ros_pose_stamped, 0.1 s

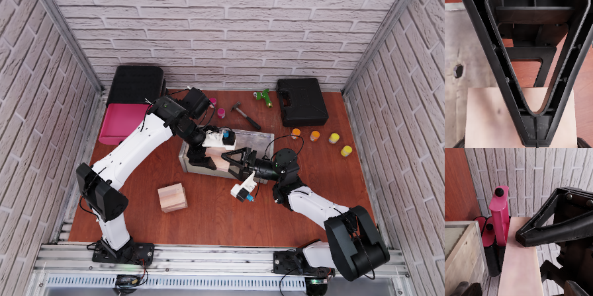R 263 -26 226, 18 98 -1, 2 1 100, 60. L 274 8 234, -11 -55 -83, -99 17 2, 72. Camera -94 -28 961, 48 2 -88, 6 -100 1
right_pose: {position: {x: 0.2633, y: -0.0257, z: 0.2255}, orientation: {x: 0.072, y: 0.708, z: 0.700, w: 0.057}}
right_gripper: {position: 0.0604}
left_pose: {position: {x: 0.2742, y: 0.0076, z: 0.2336}, orientation: {x: 0.619, y: -0.728, z: 0.182, w: 0.232}}
left_gripper: {position: 0.0724}

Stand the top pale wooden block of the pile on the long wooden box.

right_pose: {position: {x: 0.2633, y: -0.0259, z: 0.2252}, orientation: {x: 0.072, y: 0.708, z: 0.700, w: 0.057}}
right_gripper: {position: 0.0186}
left_gripper: {position: 0.0551}
